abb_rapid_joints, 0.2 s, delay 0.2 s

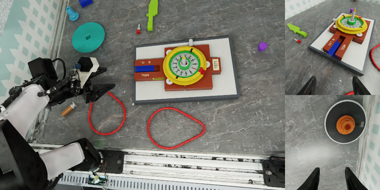R joints -24 132 125 -82 -2 -18, 415 -480 118, 3 2 -100, -11 -99 -2, 44. L joints 24 75 32 -33 61 76, 254 259 110, 47 -74 -47, -85 -53 -2, 58. Camera -1 3 712, 31 21 -93, 7 -98 -20
T_ROB_R: MoveAbsJ [-23.6,131.8,125.3,-82.3,-1.8,-17.8], vmax, fine, tool0;
T_ROB_R: g_MoveTo 43.7;
T_ROB_L: MoveAbsJ [23.8,75.1,32.4,-33.1,61.1,75.9], vmax, fine, tool0;
T_ROB_L: g_MoveTo 57.9;

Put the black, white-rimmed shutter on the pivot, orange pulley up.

T_ROB_R: MoveAbsJ [-25.2,137.0,132.5,-76.8,-2.5,-21.4], vmax, fine, tool0;
T_ROB_L: g_MoveTo 58.6;
